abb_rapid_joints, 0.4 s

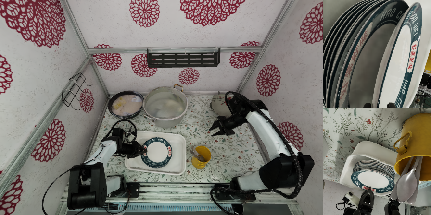R joints 4 85 83 -86 -34 75, 244 -191 219, 0 56 -83, -94 -29 -20, 27. L joints 6 71 32 -47 52 -8, 185 189 88, 12 -79 -61, 12 -59 80, 15. Camera -122 61 857, 64 3 -76, 2 -100 -2
T_ROB_R: MoveAbsJ [4.1,85.5,82.9,-86.5,-34.3,75.3], vmax, fine, tool0;
T_ROB_R: g_MoveTo 26.9;
T_ROB_L: MoveAbsJ [5.9,70.9,32.0,-46.7,52.5,-7.9], vmax, fine, tool0;
T_ROB_L: g_MoveTo 14.6;

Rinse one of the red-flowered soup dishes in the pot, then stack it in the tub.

T_ROB_R: MoveAbsJ [12.6,105.8,103.2,-86.1,0.8,53.9], vmax, fine, tool0;
T_ROB_L: MoveAbsJ [-3.3,68.4,37.9,-52.8,32.1,-17.7], vmax, fine, tool0;
T_ROB_L: g_MoveTo 13.0;
